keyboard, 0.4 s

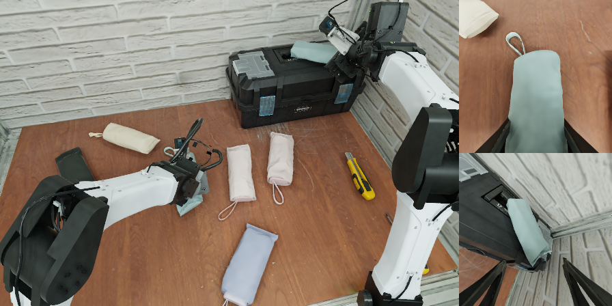R 306 439 701, -5 50 86, 63 -66 42, 88. L -115 678 441, -14 81 57, 98 2 21, 55. Camera 701, 0 78 63, 100 0 0

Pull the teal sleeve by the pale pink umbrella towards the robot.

L> z17
